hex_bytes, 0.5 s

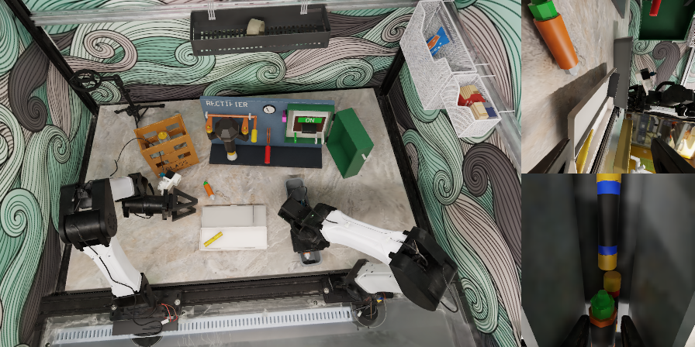R 128 958 247, 0 100 2, 99 0 14, 26. L -222 921 360, 96 26 6, 26 -96 1, 71. Camera 992, -1 89 46, 100 1 0

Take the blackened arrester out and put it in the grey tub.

84375550D81583D6EDD5C8008008008008008003EF
